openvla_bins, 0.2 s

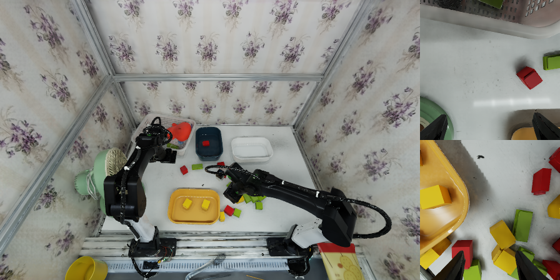R 95 246 821, -29 40 87, 60 -63 49, 54. L -236 105 886, 0 42 91, 100 4 -1, 89. Camera 889, 1 -64 -77

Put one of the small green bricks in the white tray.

139 144 124 124 125 118 154 128 128 128 128 128 128 255
